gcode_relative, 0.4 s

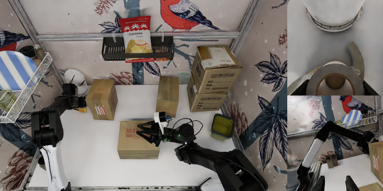R 230 -33 280, 16 97 18, 97 -12 -22, 29. L 570 375 45, 55 9 -83, 18 -98 1, 67. Camera -116 -43 909, 65 -2 -76, -4 -100 -1

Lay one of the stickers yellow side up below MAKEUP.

T1 G91 G1 X0.0 Y0.0 Z0.0 A0.0 B0.0 C0.0 S30.0
T2 G91 G1 X-15.8 Y-3.8 Z35.5 A-0.5 B1.5 C-0.9 S55.9
